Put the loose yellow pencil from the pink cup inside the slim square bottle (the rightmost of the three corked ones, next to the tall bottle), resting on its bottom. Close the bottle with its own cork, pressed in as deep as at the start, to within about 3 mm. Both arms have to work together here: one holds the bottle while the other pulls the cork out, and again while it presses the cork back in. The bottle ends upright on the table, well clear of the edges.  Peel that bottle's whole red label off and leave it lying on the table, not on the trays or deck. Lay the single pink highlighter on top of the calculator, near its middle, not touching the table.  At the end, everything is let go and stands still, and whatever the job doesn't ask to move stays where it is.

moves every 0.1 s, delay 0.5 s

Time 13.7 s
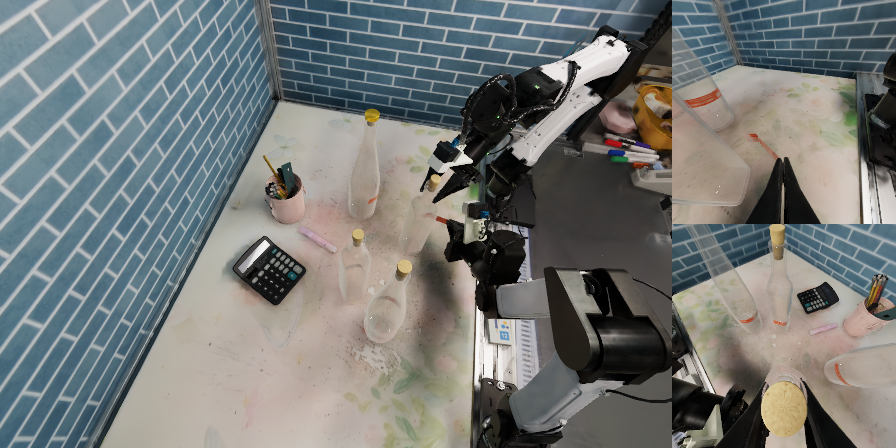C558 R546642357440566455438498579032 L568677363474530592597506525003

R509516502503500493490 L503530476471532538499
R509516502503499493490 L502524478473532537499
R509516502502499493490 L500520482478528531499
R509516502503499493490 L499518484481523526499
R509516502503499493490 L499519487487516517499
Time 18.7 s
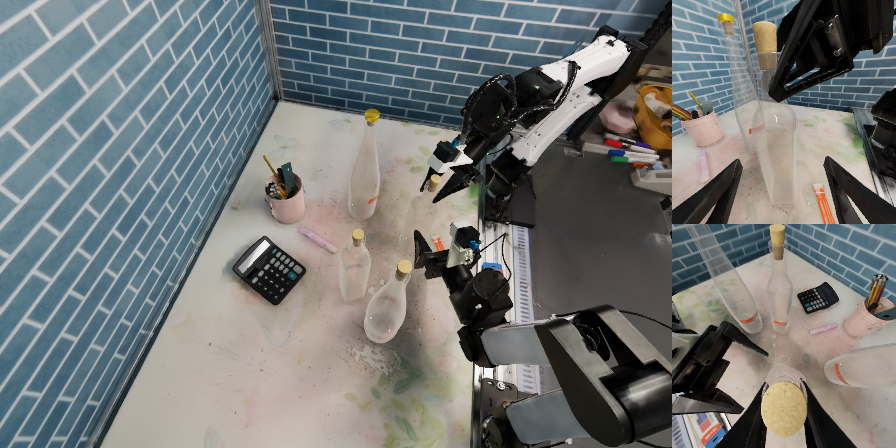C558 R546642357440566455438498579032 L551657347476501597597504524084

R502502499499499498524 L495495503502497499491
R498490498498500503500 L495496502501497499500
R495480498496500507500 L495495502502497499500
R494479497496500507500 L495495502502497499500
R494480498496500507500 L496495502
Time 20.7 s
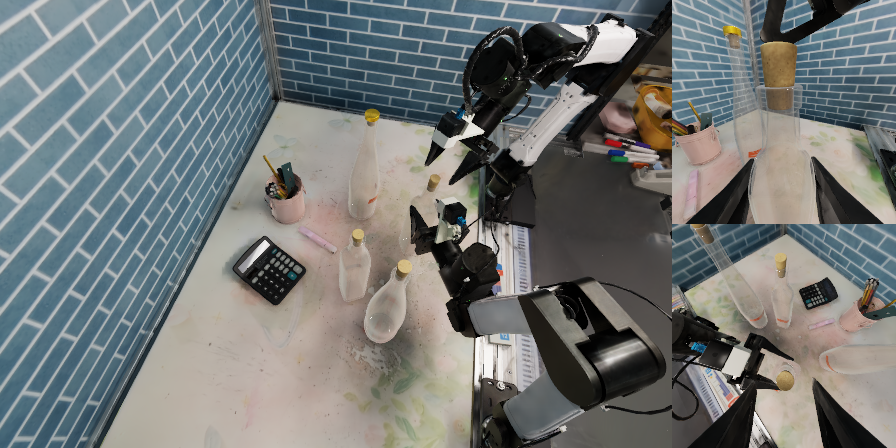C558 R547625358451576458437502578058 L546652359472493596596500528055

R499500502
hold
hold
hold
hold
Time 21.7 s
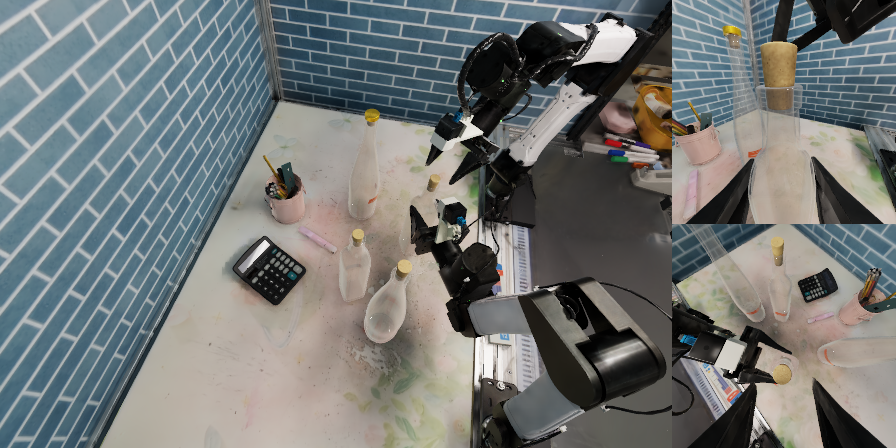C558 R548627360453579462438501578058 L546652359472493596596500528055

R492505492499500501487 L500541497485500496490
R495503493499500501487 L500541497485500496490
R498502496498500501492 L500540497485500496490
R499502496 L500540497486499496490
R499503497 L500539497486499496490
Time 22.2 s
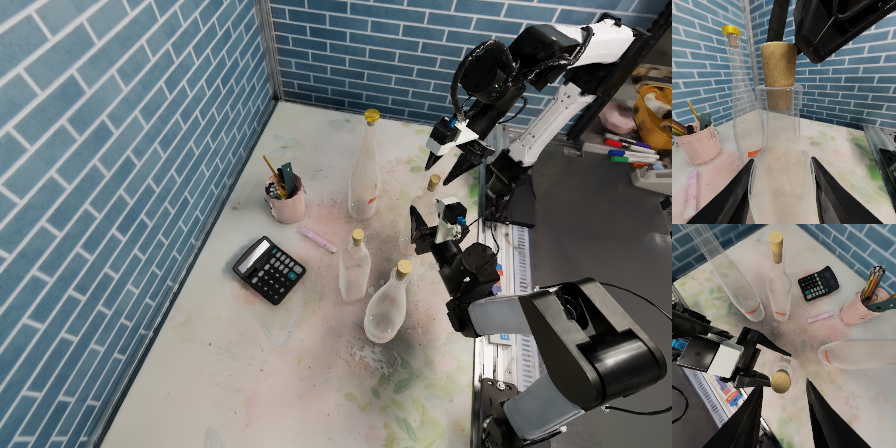C558 R546628359454580463438501578045 L546652359473493596596500528055

R499504497 L500539496486499496490
R500504498499500500469 L500539496486499496490
R501502498499500500469 L500538496486499496490
R500501500500501500483 L500538497486499496490
R500501500500501500483 L500538497486499496490
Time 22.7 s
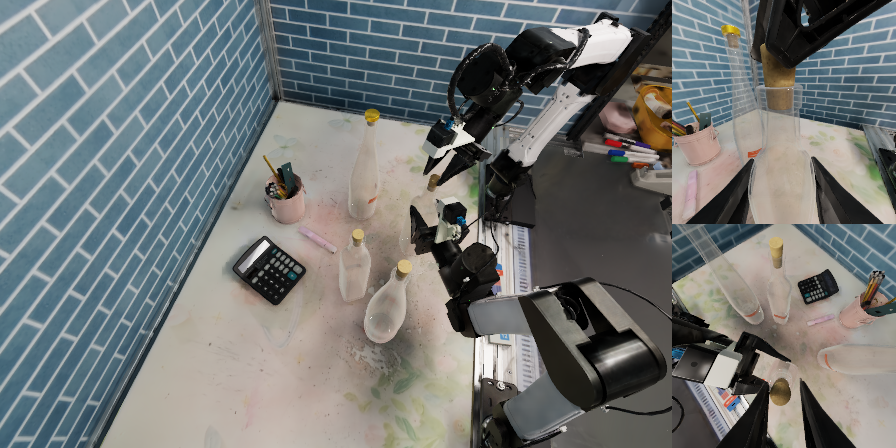C558 R545629358453580462437500578032 L546652359473493596596500527055

R500501500500501500483 L500538497486499496490
R500493500 L501538497486499496490
R500484500 L500538497486499496490
R500476500 L500538497486499496490
R501468500 L500538497486499496490
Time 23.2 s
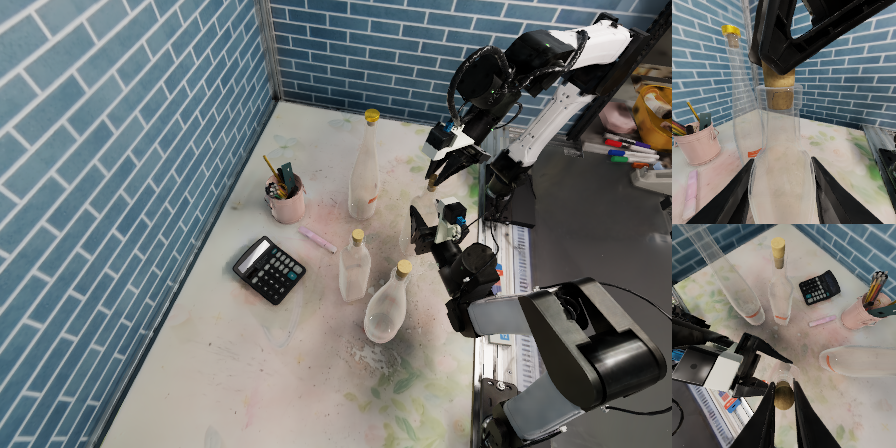C558 R544629357453579461437501578019 L546652359473493596596500527055

R501461502 L500538497486499496490
R500455504497500505490 L500538497486499496490
R501472520499505503490 L500538496486499496490
R501491536501509500490 L500538496486499496490
R500516552502514499490 L500538497486499496490
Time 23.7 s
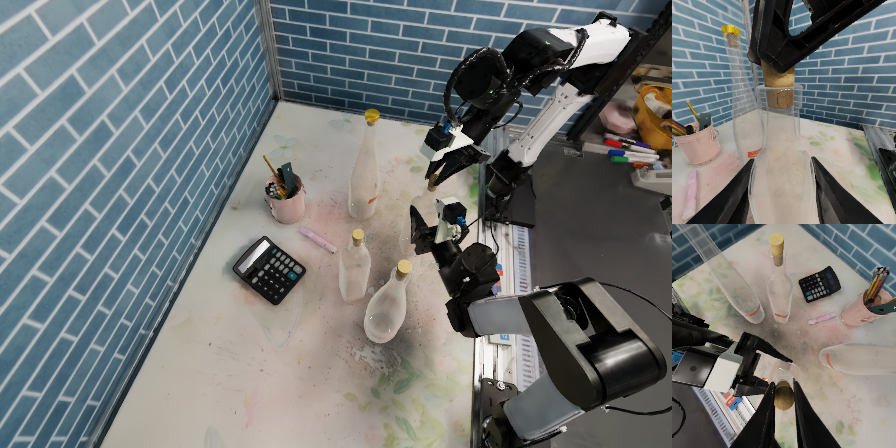C558 R544629357455582463438501578019 L546652359473493596596500527055

R501530559501516499490 L500538497486499496490
R502548555501515498490 L500538497486499496490
R497553546500513499490 L500538497486499496490
R494557540499511501490 L500538496486499496490
R492556538499511503490 L500538496486499496490
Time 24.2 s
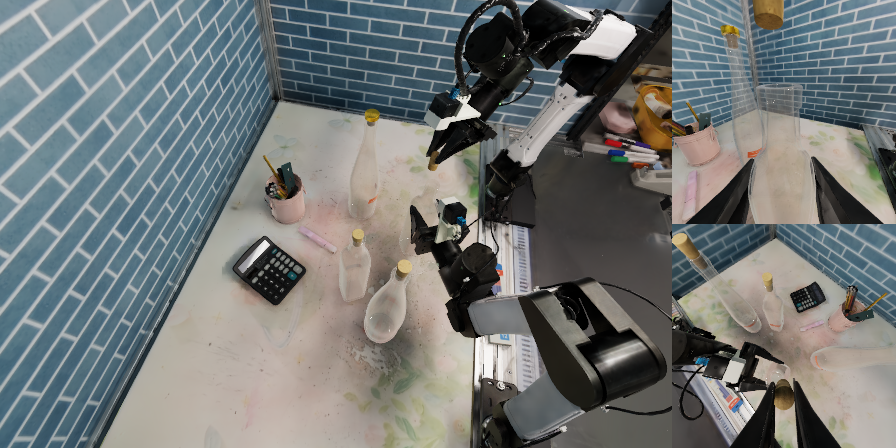C558 R543617360448577463442500581019 L546652359473493596596500527055

R492554538499511505490 L500538497486499496490
R491552537499511506490 L500538497486499496490
R492552538500511507490 L500538497486499496490
R493552539500511507490 L500538496486499496490
R494549538501510508490 L500538496486499496490
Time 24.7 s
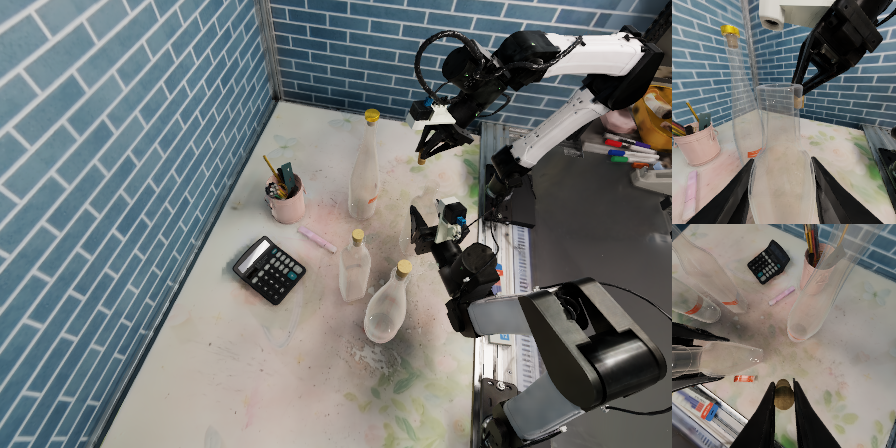C558 R545642386447582480468501595019 L546652359473493596596500527055

R494545537501510509490 L500538497486499496490
R492537528502506509490 L500538497486499496490
R491530520502504508490 L500538496486499496490
R488519511502500508490 L500538496486499496490
R488513506502498508490 L500538496486499496490
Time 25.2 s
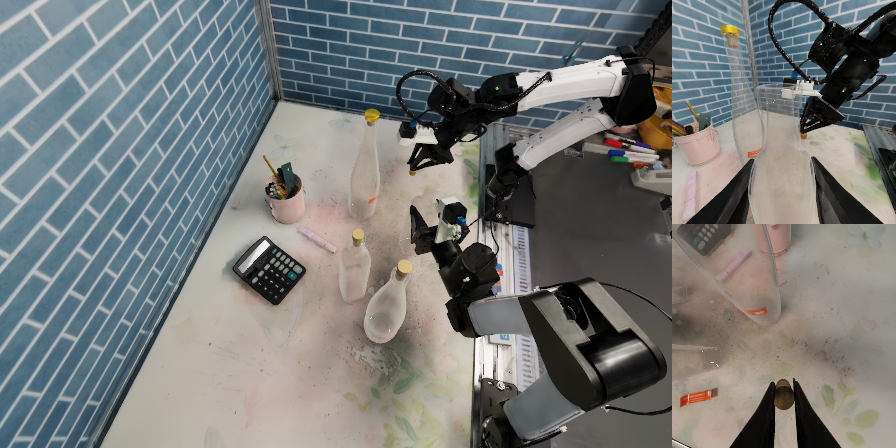C558 R548670403446584492489503599019 L546652359473493596596500527055

R489508504502498507490 L500538497486499496490
R490507502501497505490 L500538496486499496490
R492502502501498504490 L500538496486499496490
R496502501 L500538497486499496490
L500538496486499496490
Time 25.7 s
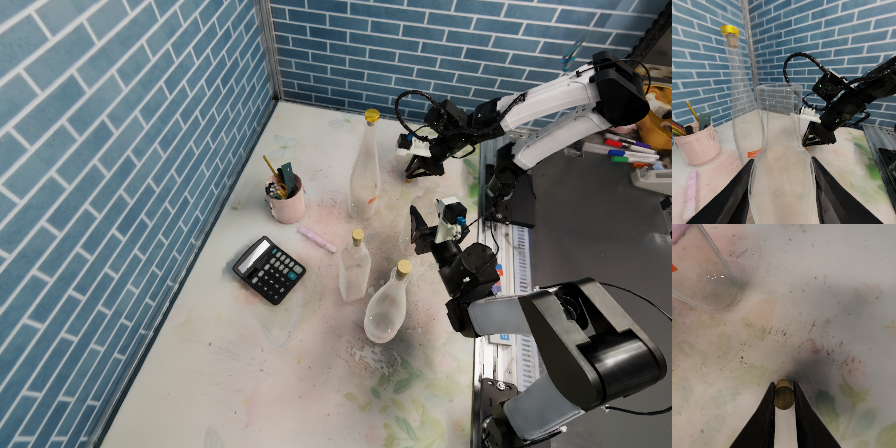C558 R550689411443582499501502600019 L546652359473493596596500527055

R501502499 L500538496486499496490
R501502499 L500538496486499496490
R502502499 L500538497486499496490
R502502499 L500538497486499496490
R502502499 L500538496486499496490
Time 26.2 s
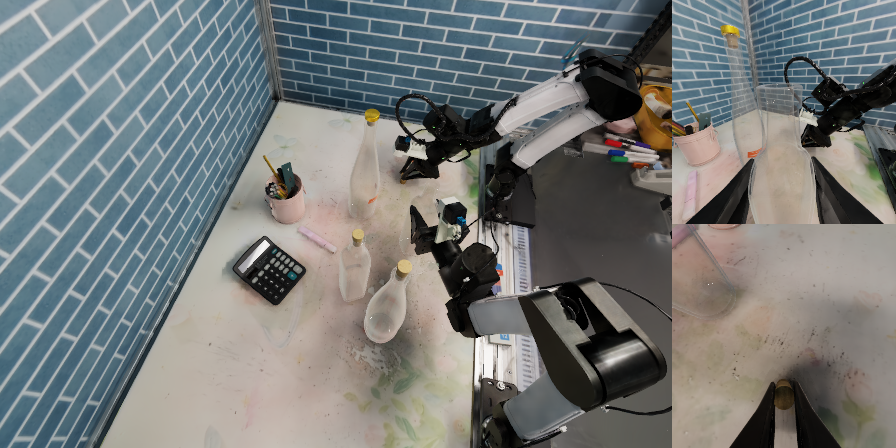C558 R547691412439579500500500600019 L546652359473493596596500527055

R502502499 L500538496486499496490
R501502499 L500538497486499496490
R501502499 L500538497486499496490
R502502499 L500538496486499496490
R502502500 L500538496486499496490
R502502500 L500538497486499496490
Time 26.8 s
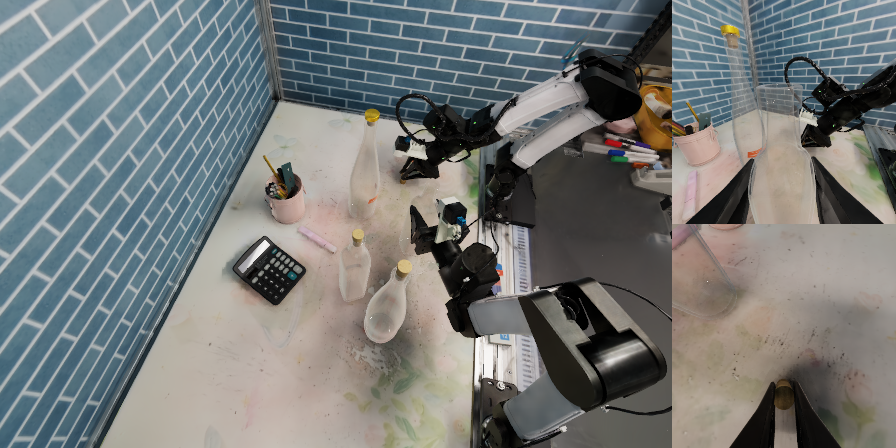C558 R547691412438579499499500600019 L546652359473493596596500527055

R502502499 L500538496486499496490
R502502500 L500538496486499496490
R502502500 L500538497486499496490
R502502499 L500538496486499496490
R502501500 L500538496486499496490
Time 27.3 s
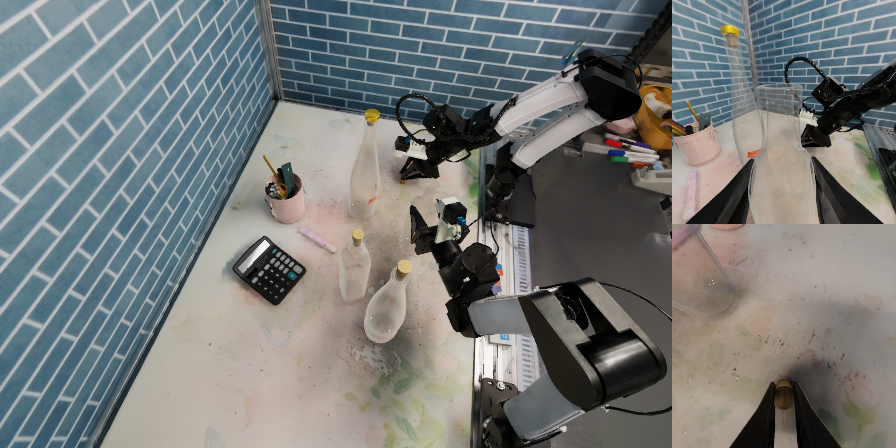C558 R547691412438579499499500600019 L546652359473493596596500527055

R502501500 L500538497486499496490
R502501500 L500538497486499496490
R502501500 L500538496486499496490
R502501500 L500538496486499496490
R501501500 L500538497486499496490
R501501500 L500538497486499496490
R501501500500500500525 L500538496486499496490
R501501500500500500525 L500538496486499496490
R500501500500500500520 L500538496486499496490
R495495502501500503500 L500538497486499496490
R493493502501500505500 L500538496486499496490
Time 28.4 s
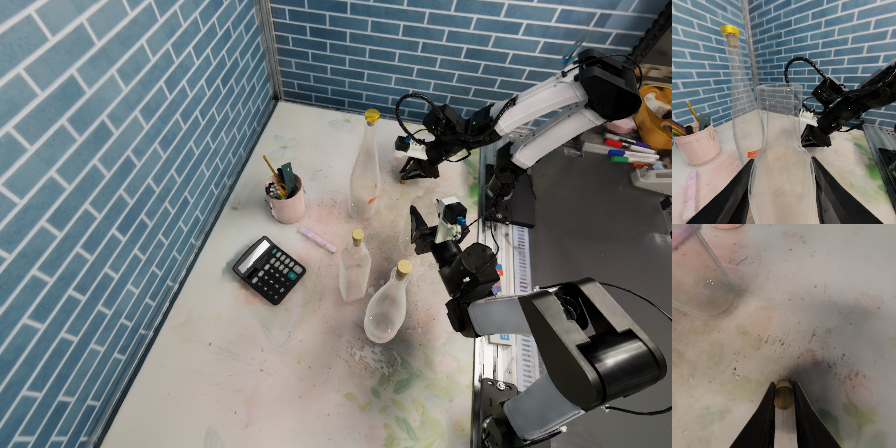C558 R547691412438579499499501600019 L546652359473493596596500527055

R492493502502500505500 L500538496486499496490
R497481502502500505500 L500538497486499496490
R502469502501499504500 L500538497486499496490
R499460501500499503500 L500538496486499496490
R494457501499498502500 L500538496486499496490
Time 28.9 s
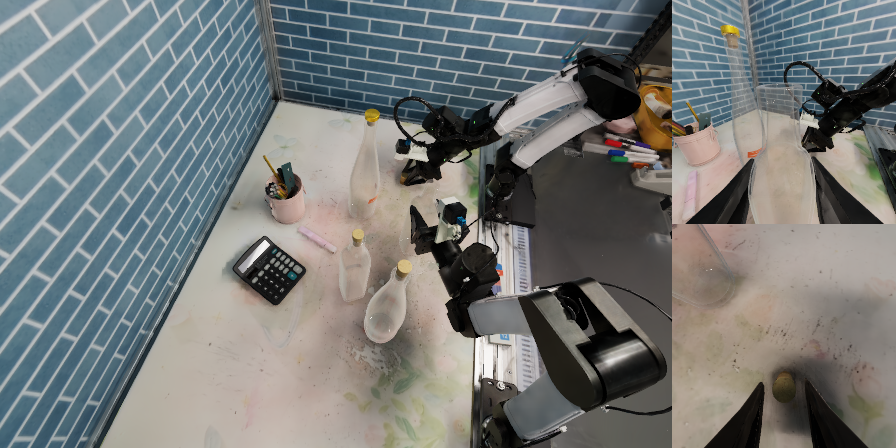C558 R549693412442582498499502600042 L546652359473493596596500527055

R476460498496495502488 L500538497486499496490
R461462498494493503488 L500538497486499496490
R444461499493491506493 L500538496486499496490
R434460499493490509500 L500538496486499496490
R430457498493489513500 L500538496486499496490
